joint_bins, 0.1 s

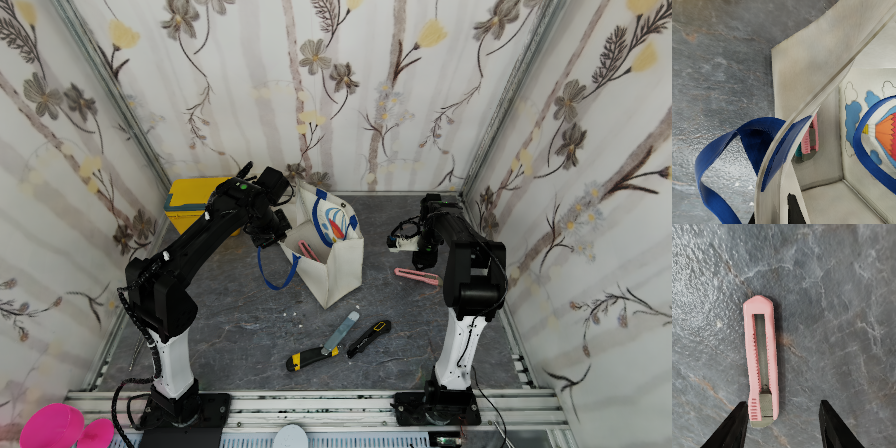R joints -4 116 90 -60 -1 -80, 397 -325 66, 4 1 -100, 97 -24 4, 50. L joints -28 113 113 -75 3 -57, 378 98 202, 22 -14 -97, 44 -87 23, 12. Camera -126 -51 892, 63 -1 -78, -1 -100 1

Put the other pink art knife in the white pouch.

128 128 127 129 128 128 127 128 128 128 128 128 128 0
